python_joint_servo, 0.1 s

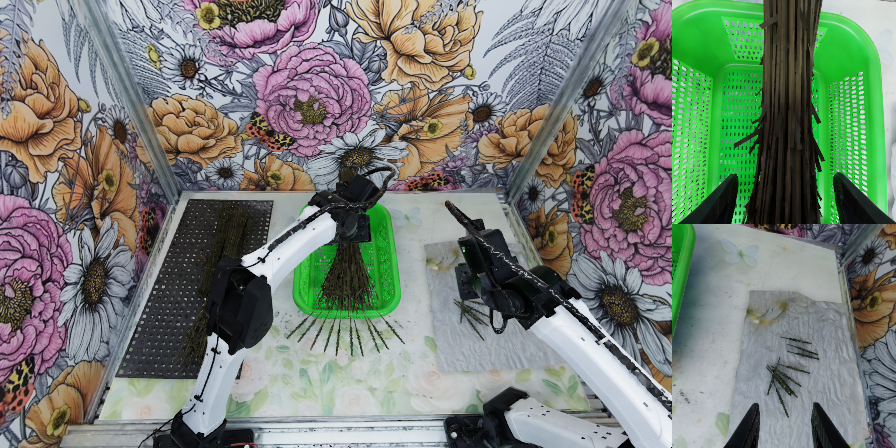R joints 24 59 61 -57 30 12, 262 -277 236, 66 -25 -71, -5 -96 29, 37. L joints -40 127 122 -57 -13 -37, 438 -19 162, 50 -14 -85, -4 -99 13, 69. Camera -134 60 865, 65 -5 -76, -6 -100 2
right.servo_j([0.427, 1.027, 1.061, -0.995, 0.524, 0.202])
right.gripper.move(0.037)
left.servo_j([-0.705, 2.219, 2.128, -0.987, -0.220, -0.641])
left.gripper.move(0.069)

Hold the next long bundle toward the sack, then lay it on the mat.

right.gripper.move(0.038)
left.servo_j([-0.705, 2.216, 2.100, -0.954, -0.224, -0.643])
